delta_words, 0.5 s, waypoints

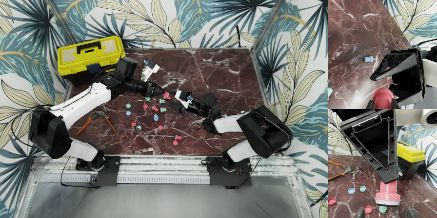R 12 693 417, -91 1 42, 40 -25 88, 43. L -24 658 427, 86 51 9, 45 -66 -60, 17. Camera 879, -2 89 46, 100 2 0

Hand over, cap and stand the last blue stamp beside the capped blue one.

R right 94 down 50 near 10 tipnear 19 cw 12 tipright 20 open 1 L left 55 down 58 away 18 tipaway 5 ccw 4 tipleft 24 close 17
